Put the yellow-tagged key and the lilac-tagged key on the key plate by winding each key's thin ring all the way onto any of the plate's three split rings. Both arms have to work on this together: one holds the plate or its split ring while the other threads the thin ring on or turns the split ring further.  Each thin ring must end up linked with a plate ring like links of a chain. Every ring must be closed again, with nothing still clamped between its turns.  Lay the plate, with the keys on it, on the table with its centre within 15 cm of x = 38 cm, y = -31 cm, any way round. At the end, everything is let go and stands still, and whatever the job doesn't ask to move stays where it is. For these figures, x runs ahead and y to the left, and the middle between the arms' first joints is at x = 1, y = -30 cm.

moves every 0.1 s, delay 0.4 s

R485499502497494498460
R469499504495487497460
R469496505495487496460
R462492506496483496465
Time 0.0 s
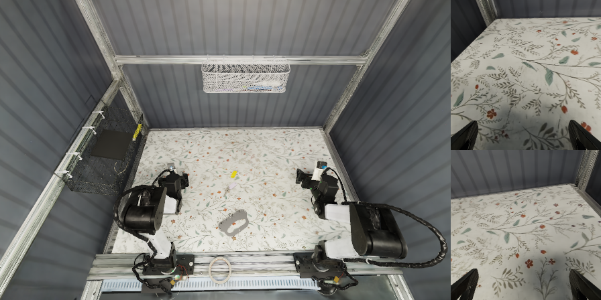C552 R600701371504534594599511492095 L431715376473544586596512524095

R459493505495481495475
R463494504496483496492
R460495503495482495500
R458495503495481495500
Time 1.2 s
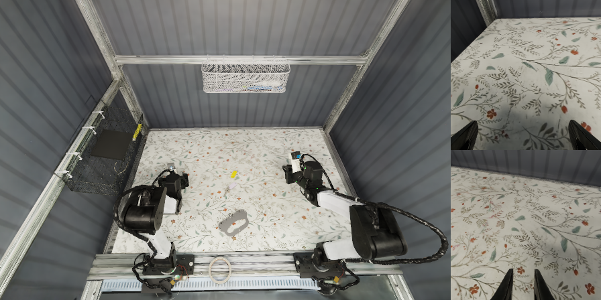C552 R569699377468549581593503536022 L431715376473544586596512524095

R458504499494479496500
R462504500495481497500
R460508499495480497500
R458513497495479497500
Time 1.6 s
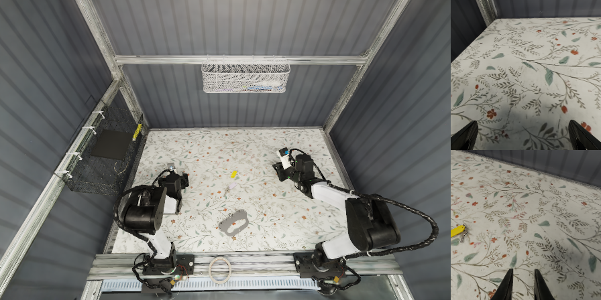C552 R560699379458553573587502549022 L431715376473544586596512524095

R460513498495480498500
R458515497495480498500
R459515497496480499500
R459515498496480499500
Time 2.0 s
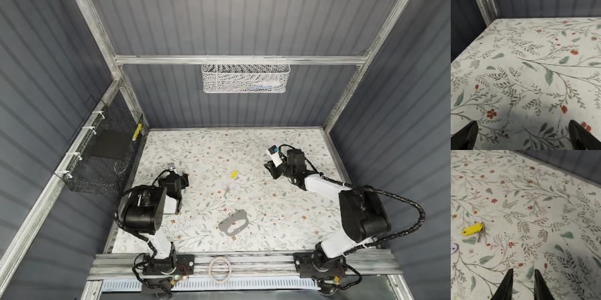C552 R547700381447559561576501565022 L431715376473544586596512524095

R470512496497485499500
R475509495497487500500
R478507495498488500500
R477507498498488501500
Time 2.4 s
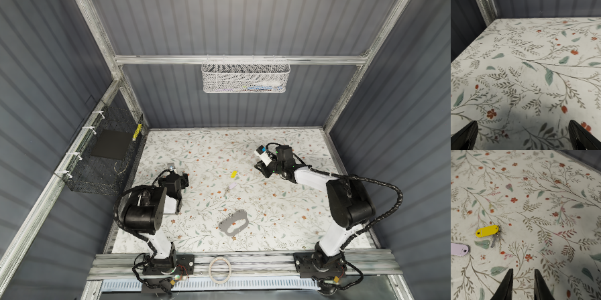C552 R537705383440562550565503576022 L431715376473544586596512524095

R478508496498489501500
R481508495497490501500
R483506495497491501500
R485505496498492501500
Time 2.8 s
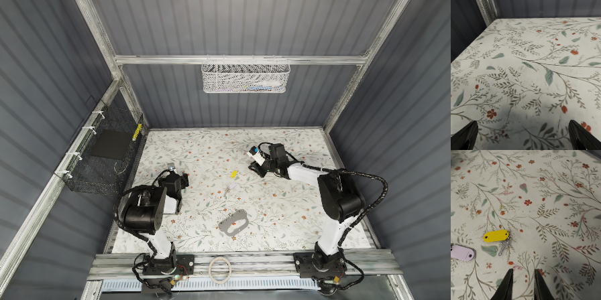C552 R529708384435564541556503583022 L431715376473544586596512524095

R485505495498492501500
R485506494498492500500
R486505495498493500500
R489504495498494501500
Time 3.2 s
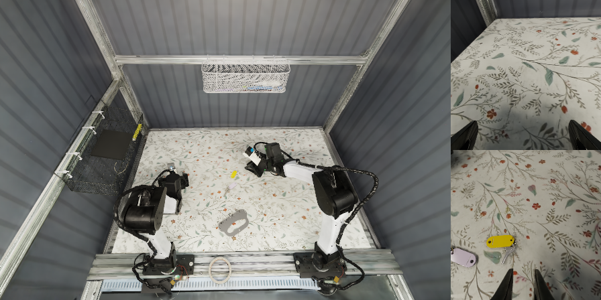C552 R526709384433564537552504586022 L431715376473544586596512524095

R492503495498495501500
R494503495498496501500
R494502495498496501500
R494502496498496501500
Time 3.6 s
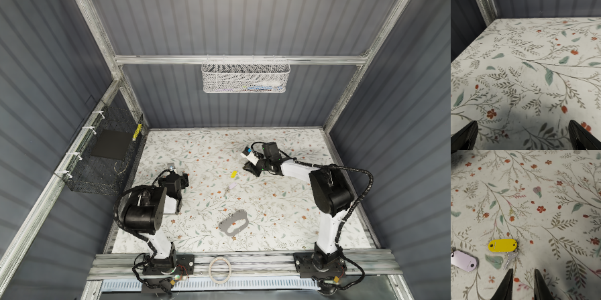C552 R523710384432565534548504588022 L431715376473544586596512524095

R494502496498497501500
R496502496
R498501497
hold
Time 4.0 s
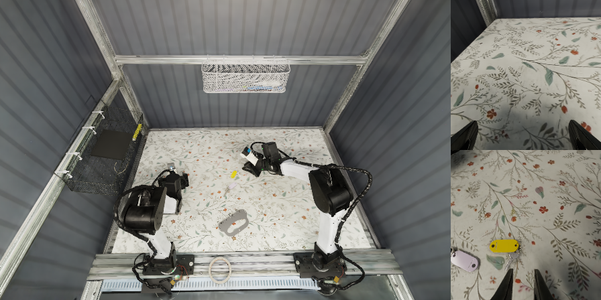C552 R523711384431565532546505588022 L431715376473544586596512524095

hold
hold
hold
R496508502
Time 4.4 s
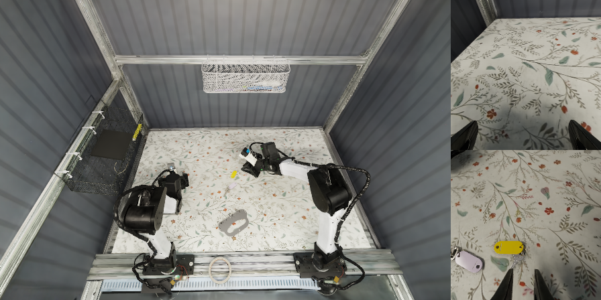C552 R521711383430564530545507589022 L431715376473544586596512524095

R492514502
R489518503501500500500
R491511504
R493505507503501501500
R494502509504501501500
R494504509503502501500
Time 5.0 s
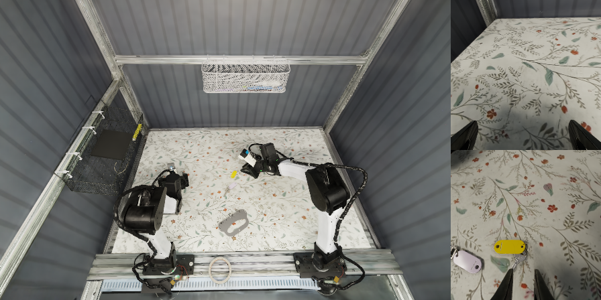C552 R520716382430566527543509590022 L431715376473544586596512524095

R494505508503501501500
R494505507
R494504508503502501500
R494503508503502501500
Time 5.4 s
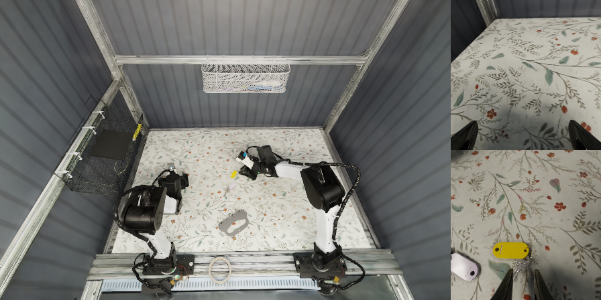C552 R518718382429565527542508590022 L431715376473544586596512524095

R495501508502502501500
R497498507502503500500
R499497507502503500500
R499497506502503500500
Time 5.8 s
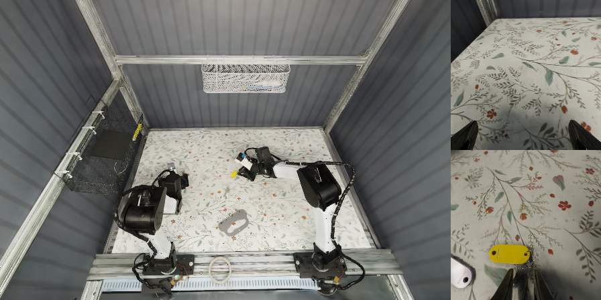C552 R517721382429565527541508591022 L431715376473544586596512524095

R500497507502503500500
R500497507502503500500
R500497506502502500500
R500498504
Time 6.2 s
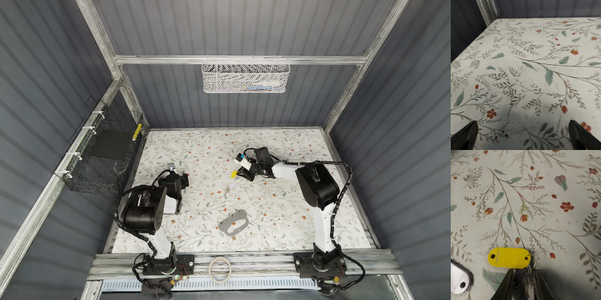C552 R516722382429565526541508591022 L431715376473544586596512524095

R500498502
hold
hold
hold
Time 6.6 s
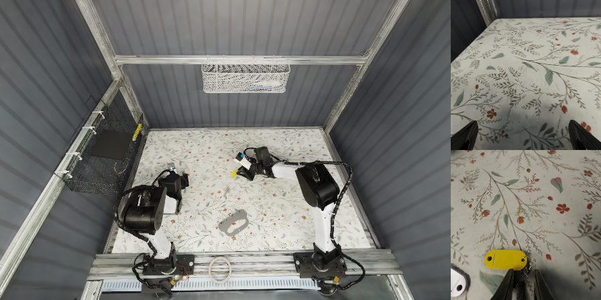C552 R516722384429565528542507590022 L431715376473544586596512524095

R500501500
R500502500
R500504500
R500505500
R500507499
R500509499
R501509498
